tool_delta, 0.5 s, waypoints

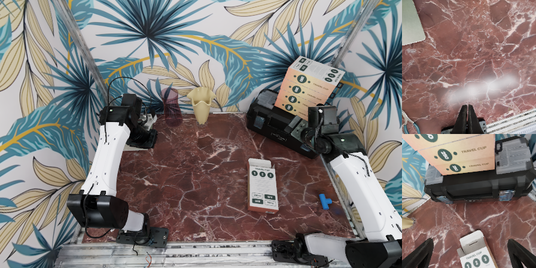R 374 579 457, 19 68 71, 80 32 -51, 89. L -193 627 430, 20 95 25, 97 -14 -22, 1. Camera 883, 0 79 61, 100 0 0

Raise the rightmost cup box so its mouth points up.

R407557520519458403501 L500501500500500500501
